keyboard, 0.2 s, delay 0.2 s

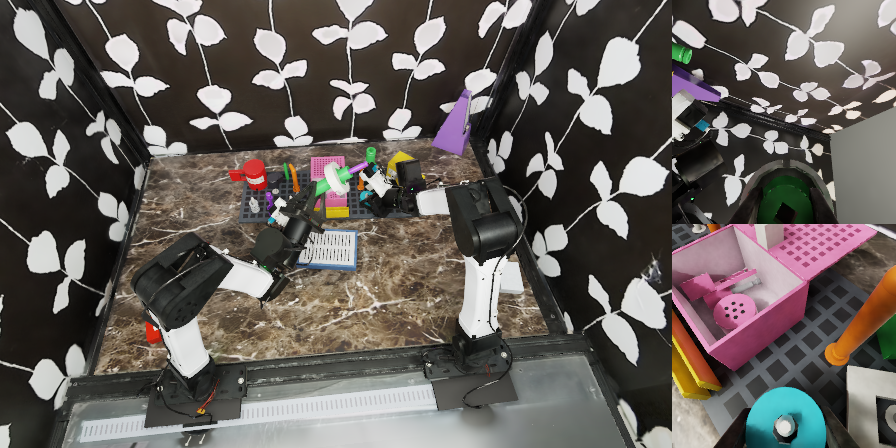R 85 835 636, -62 63 47, 63 3 78, 40. L -52 638 515, 40 -27 87, -53 -85 -2, 28. Camera 880, -1 84 55, 100 1 0

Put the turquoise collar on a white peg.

R> s1 x40 L> x28
